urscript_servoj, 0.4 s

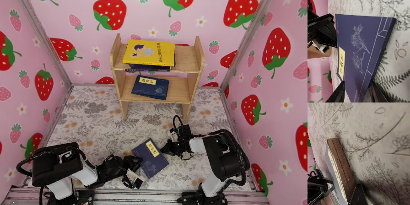R joints 17 96 31 -1 -42 29, 240 -118 11, 10 73 -68, -1 -68 -73, 0. L joints -63 100 12 57 -6 77, 165 5 27, 47 -73 -50, -42 31 -85, 40. Camera -120 -62 872, 64 0 -77, 1 -100 1
servoj([0.2899, 1.6705, 0.5386, -0.0258, -0.7387, 0.5000]) # right
rq_move(255) # right
servoj([-1.1068, 1.7394, 0.2106, 1.0031, -0.0993, 1.3419]) # left
rq_move(149) # left

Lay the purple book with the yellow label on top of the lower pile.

servoj([0.3215, 1.6531, 0.5107, -0.0515, -0.7991, 0.5073]) # right
servoj([-1.0331, 1.7645, 0.2274, 0.9670, 0.0242, 1.1331]) # left
rq_move(147) # left
